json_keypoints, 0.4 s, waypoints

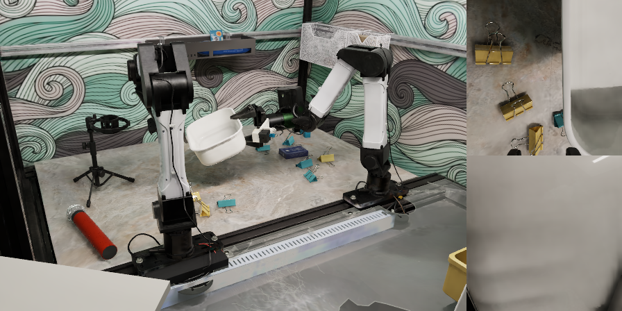R 305 -8 172, 31 94 -13, 4 13 99, 73. L 285 185 174, 7 -46 -89, -31 -85 42, 31. Camera -756 567 603, 81 -43 -39, -47 -88 0
{"right": {"points": [268.4, -120.9, 187.8, 303.2, -13.5, 126.0, 307.2, -2.0, 217.8]}, "left": {"points": [276.1, 239.8, 280.1, 277.0, 162.9, 184.5, 292.9, 206.7, 163.2]}}

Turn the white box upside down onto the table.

{"right": {"points": [268.3, -124.2, 197.0, 285.0, -9.3, 146.9, 324.4, -12.6, 216.3]}, "left": {"points": [179.0, 236.0, 213.1, 240.0, 157.9, 130.5, 276.2, 245.2, 128.9]}}
